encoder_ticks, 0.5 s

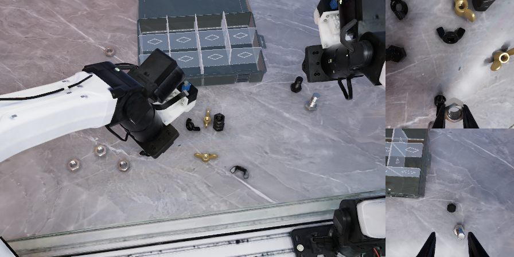R joints -1 72 52 -34 0 -1, 327 -308 134, 58 -1 -82, 0 -100 0, 40. L joints -49 101 69 -43 3 5, 235 25 57, 13 -20 -97, -81 -59 2, 23. Camera -101 6 706, 48 -7 -87, -14 -99 0
2041,2870,2635,1663,2047,2038,40,1493,3192,2828,1555,2083,2104,23

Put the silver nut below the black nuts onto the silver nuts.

2041,2870,2635,1663,2047,2038,40,1603,3051,2691,1576,2060,2059,19
